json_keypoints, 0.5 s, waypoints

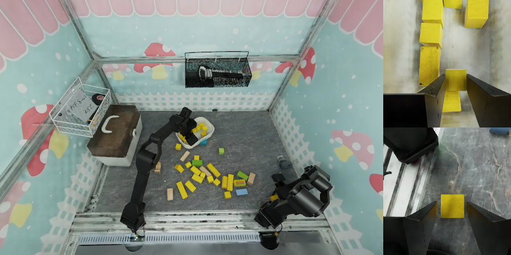R 87 -393 35, -9 36 -93, 97 25 0, 38. L 475 53 53, 28 -27 -92, -82 -57 -9, 20. Camera -124 53 887, 62 -2 -78, -2 -100 1
{"right": {"points": [98.7, -436.0, 146.2, 59.2, -400.0, 34.9, 115.8, -385.3, 34.9]}, "left": {"points": [440.9, 84.7, 163.9, 458.3, 41.1, 51.6, 491.4, 63.9, 55.1]}}

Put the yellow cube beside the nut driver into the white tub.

{"right": {"points": [100.3, -435.4, 156.0, 71.0, -396.4, 44.8, 106.8, -387.3, 44.7]}, "left": {"points": [438.6, 84.4, 171.8, 452.1, 37.7, 59.0, 495.1, 67.4, 64.0]}}
